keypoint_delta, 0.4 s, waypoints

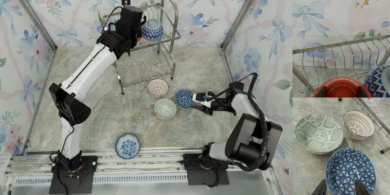R 237 720 368, -75 56 35, 22 -29 93, 38. L -73 471 626, -8 33 94, 100 -1 9, 39. Camera 836, 1 88 48, 100 -1 0

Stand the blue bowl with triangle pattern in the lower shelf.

R501501496501501499499507492 L497513505490507498499506496
